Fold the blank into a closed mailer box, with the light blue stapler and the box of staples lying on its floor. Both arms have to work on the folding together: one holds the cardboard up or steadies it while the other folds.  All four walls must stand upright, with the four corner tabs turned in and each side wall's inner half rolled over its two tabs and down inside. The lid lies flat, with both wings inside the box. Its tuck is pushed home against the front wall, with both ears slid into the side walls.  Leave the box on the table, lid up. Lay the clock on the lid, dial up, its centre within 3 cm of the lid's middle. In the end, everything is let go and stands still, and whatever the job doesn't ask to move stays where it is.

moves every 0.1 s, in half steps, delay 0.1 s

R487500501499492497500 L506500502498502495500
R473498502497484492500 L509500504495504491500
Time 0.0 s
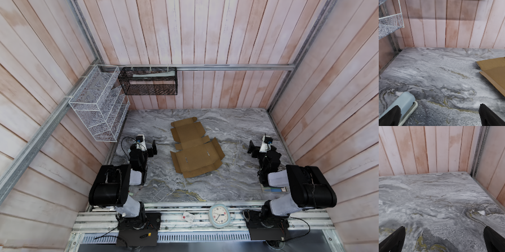C551 R601691374512517598599500488093 L436690377496521598600498505093

R451502503493470486500 L517502507489506484500
R434504502488458482500 L522500514485506478500
R408506502484442476492 L531500520480508472495
R391506501481430472492 L537508520471512466495
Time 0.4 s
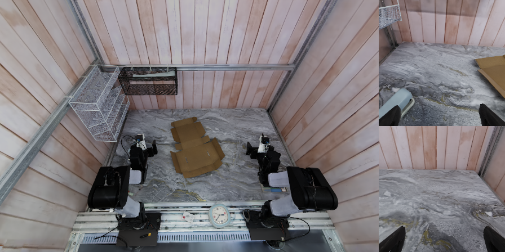C551 R594692374499522598600493503090 L437691378498527596599491505092

R382514502477422468486 L544524519460514461491
R382524497472418468490 L549536519452516455493
R381530493470418468485 L551536518448516454489
R382532486469418467490 L553536514446516453492
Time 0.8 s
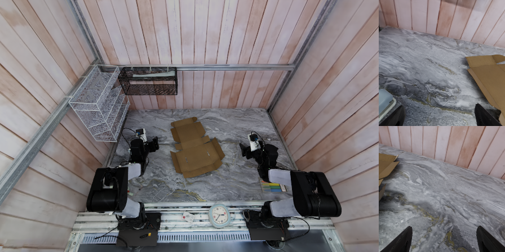C551 R579693376469534589590481539072 L442691384510541591596473502079

R383532483468418469485 L552542511444516452488
R387538480466418468490 L551544507443516451492
R391542475466420468485 L552540505443516451489
R391544471464420467490 L550534504445516450493
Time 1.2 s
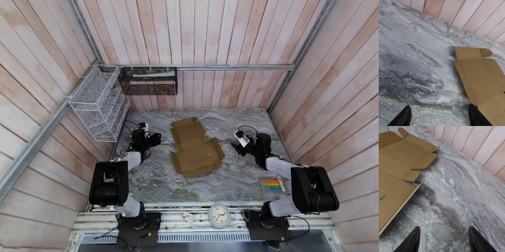C551 R562693378446550567565474572053 L449694389527557578589454503065

R391544464463420469485 L548528505447514451488
R393544461463420469490 L543528506446514453492
R399552450463420469484 L541524505450512455488
R406560440461422468489 L540520504451512457492
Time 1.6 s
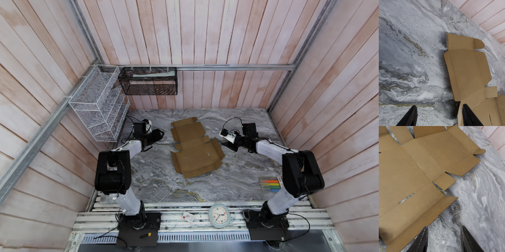C551 R545697379435567537529477593033 L455696394544565562578438509050

R419562435463426469484 L537518501456510461489
R431560433462432471490 L532516501459510465494
R443552434465440474487 L527514498463508469492
R453544438466448477492 L522512499469506471495
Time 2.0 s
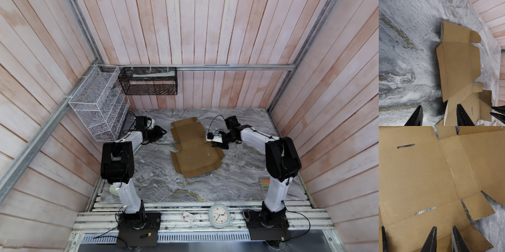C551 R531705376439579506493487599015 L460698397557567548568429517039

R465536444471458481492 L517510496473504476493
R474530450473466482500 L514510497478504480495
R486520457478478486492 L507504499484502487494
R492510464481486489500 L503500499489502491500
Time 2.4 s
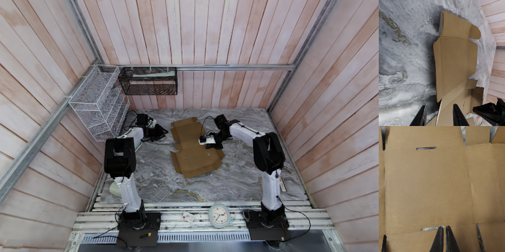C551 R524709373445583491475494597000 L462700398563566542563426522030

R498506469483492493500 L500498496492502492500
R500506474486496496500 L499498497494500493500
R502510475486496496500 L500502496493500495500
R502510475486496496500 L497502497493500495500
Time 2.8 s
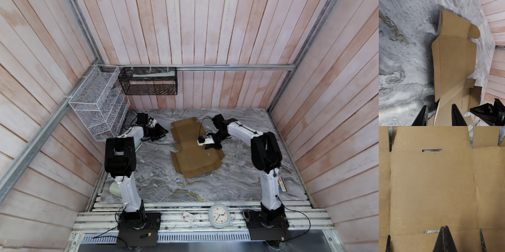C551 R524708373446583488474496596000 L463699398563566541563425523029

R502510475486496496500 L497502497493500495500
R501510477488496497500 L499502497493500495500
R500508480490498498500 L499502497495500496500
R499504487494498499500 L499504497
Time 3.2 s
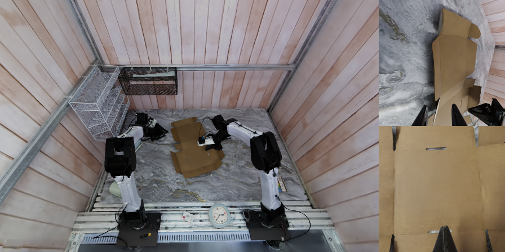C551 R525709371447584485473500596000 L462699398564566540562425524029

R497500492
R497498497
hold
R497498501
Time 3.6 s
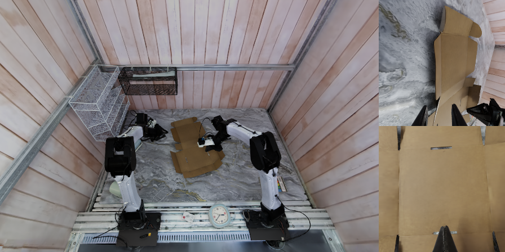C551 R525710369448584483472502596000 L462700397565566539561425525029

hold
hold
hold
hold
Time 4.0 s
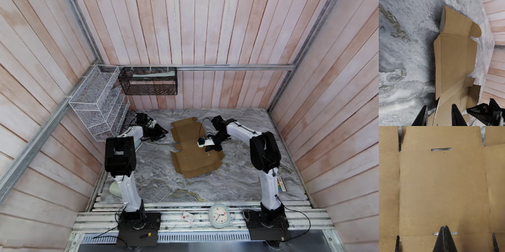C551 R524709369447583483472502596000 L462700397565566539561425525029

R493514501 L506514502
R487528499498502499500 L511528505499498497500
R480544496 L519548506501496498500
R475556492 L529562504
R484552491498502499500 L530562502
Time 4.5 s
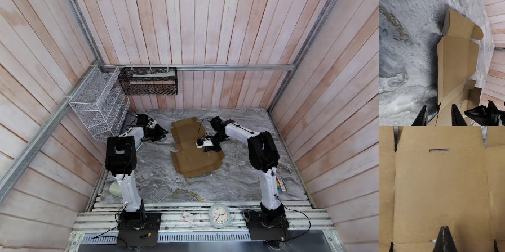C551 R522714369447583482471502596000 L463705398565565540559424527029

R493544495 L534550506
R500532500 L536530511
R502528501 L538520514506498502500
R504524500 L542516514506498502500
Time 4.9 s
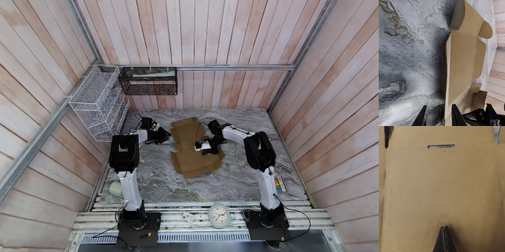C551 R520718369447583483470501595000 L468710400566564539558423527029

R505520498499504497500 L543520512
R506520496 L535514509
R509520495 L526508505505500504500
R509520495 L514504504505500504500
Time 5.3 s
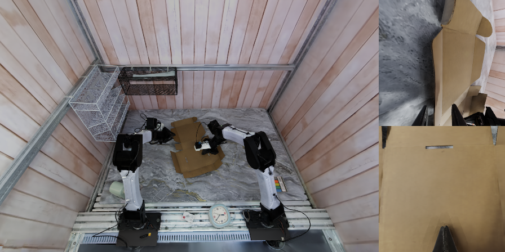C551 R520718369446583483470500595000 L474711401567563539558423526029

R509520493 L507504505505500504500
R509520493498502495500 L506506502502498505500
R509520493498502495500 L506506502502498505500
R509520493498502495500 L506506502502498505500
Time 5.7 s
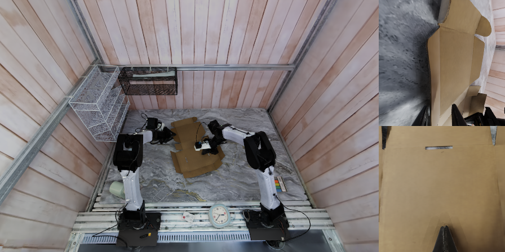C551 R520718369446582483471501596000 L474711401567563540558423526029

R509520493498502495500 L506506502505500504500
R509520493498502495500 L504504502
R510520491496502494500 L502506501
R512520492496502494500 L499506497
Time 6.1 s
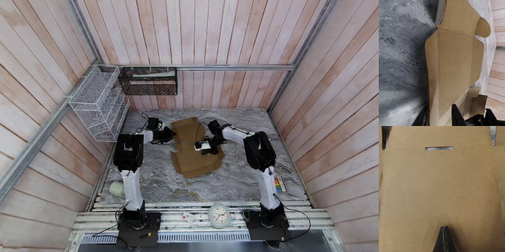C551 R519718369446582483471500596000 L475711402566563541559423524029

R511520494496502494500 L500506496
R511520494498502495500 L501506494497500501472
R509520495498502495500 L500504496497500501472
R509520493499502493500 L502502496500500500489
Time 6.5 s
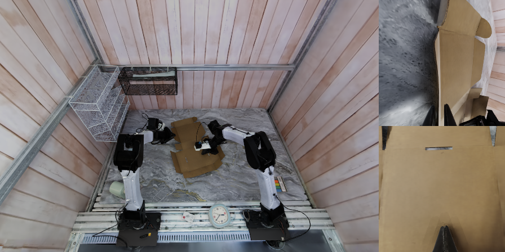C551 R519718369445582483471500596000 L474711402565564541559423525001

R511520494499502493500 L502502496
R511520494499502493500
R511520494497502492500
R511520494498502490500 L499494497502500510500
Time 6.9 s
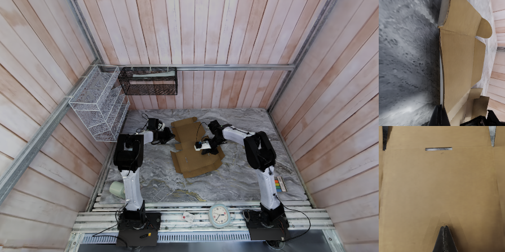C551 R519718369445581483471500596000 L474711402565563542559423524001

R511520494499502491500 L496490498505498519500
R511520496499502491500 L494478498508496536500
R511520496499502491500 L494462493513496551500
R511520494499502491500 L495446487510492563500
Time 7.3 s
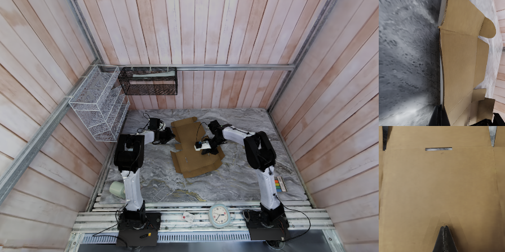C551 R519718369444581483471500596000 L475711401557570544568430522001

R511520494499502491500 L493436482508488567500
R511520494499502491500 L496432479504486567500
R512520497499502491500 L498432473500484565500
R512520497500502489500 L503436468496484566500
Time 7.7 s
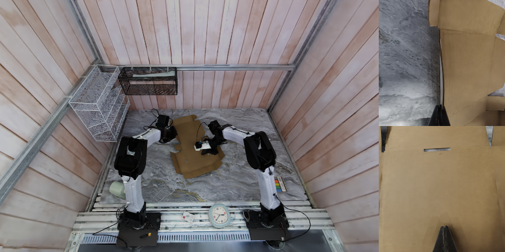C551 R519718369444581482471501596000 L477706399528583549587456524001

R512520497500502489500 L505442463494482565500
R514520497500502489500 L506446457492480564500
R512520497500502489500 L508452451488480562500
R514520497500502489500 L510468452486480559500
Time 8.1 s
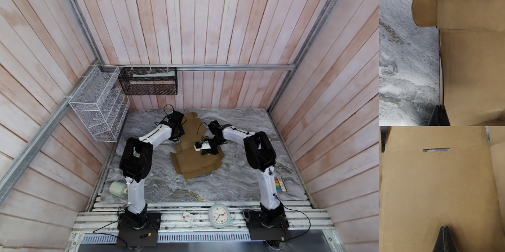C551 R519718369444581482471501596000 L481697396498587550594486530001

R513520499500502489500 L511482455484480556500
R512520497500502489500 L512492457484482548500
R512520497500502489500 L512496457483486540500
R512520497500502489500 L511502459482490527500
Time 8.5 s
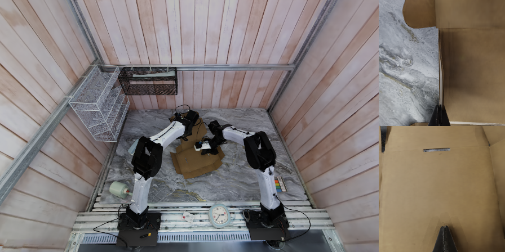C551 R519718369444581482471501596000 L485695393471584546592511537001

R514520497500502489500 L509504463481494518500
R514520497500502489500 L508504466483498508500
R512520497500502489500 L508502471486502503500
R512520497500502489500 L506504472487502499500
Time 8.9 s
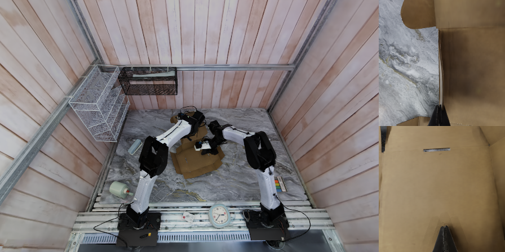C551 R519718369444581482471501596000 L486694392465583544590517539001

R514520497500502489500 L505504474487502499500
R514520497500502489500 L505504474487502499500
R513520499500502489500 L505504474487502499500
R513520499500502489500 L505504474487502499500
R512520497500502489500 L505504474487502499500
R512520497500502489500 L504506476489502500500
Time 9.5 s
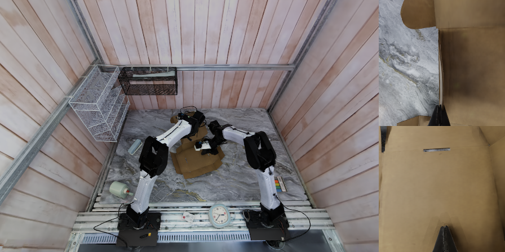C551 R519718369444581482471501596000 L486694392465583543590518539001

R514520497500502489500 L504506480489502500500
R514520497500502489500 L503508484491502501500
R512520497500502489500 L502508486492502499500
R514520497500502489500 L500508489494502499500
